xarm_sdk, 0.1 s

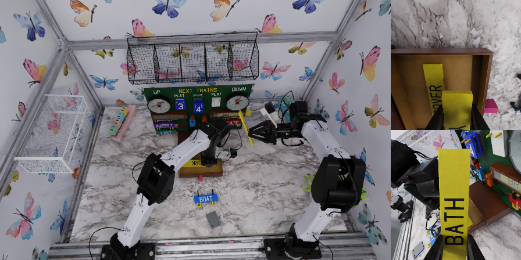R 382 -183 230, 17 94 -30, 84 -30 -45, 29. L 339 -18 72, 2 -4 -100, -100 1 -2, 29. Camera -89 36 945, 57 0 -82, -3 -100 -2
right.set_servo_cartesian([382.1, -183.5, 230.3, -124.2, -57.2, 19.4])
right.set_gripper_position(263)
left.set_servo_cartesian([339.5, -17.9, 72.5, -178.6, -2.4, -90.7])
left.set_gripper_position(264)

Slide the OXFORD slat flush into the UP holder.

right.set_servo_cartesian([382.3, -183.5, 230.3, -124.3, -57.3, 19.4])
right.set_gripper_position(161)
left.set_servo_cartesian([334.8, -14.0, 67.6, -180.1, -0.8, -90.6])
left.set_gripper_position(166)
